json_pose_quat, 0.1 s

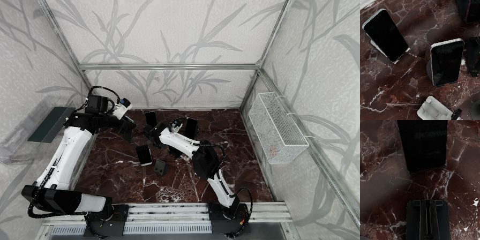R 359 -41 155, 56 -44 -70, -62 -79 0, 71. L 345 193 318, 54 -43 -72, -62 -79 0, 71. Camera -123 -57 890, 64 -1 -76, -1 -100 0
{"right": {"position": [0.359, -0.041, 0.155], "rotation": [0.126, 0.871, -0.302, 0.366], "gripper": 0.071}, "left": {"position": [0.345, 0.193, 0.318], "rotation": [0.122, 0.877, -0.303, 0.352], "gripper": 0.071}}

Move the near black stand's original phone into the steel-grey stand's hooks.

{"right": {"position": [0.334, -0.049, 0.212], "rotation": [0.125, 0.858, -0.256, 0.428], "gripper": 0.056}, "left": {"position": [0.333, 0.205, 0.310], "rotation": [0.118, 0.883, -0.290, 0.350], "gripper": 0.056}}
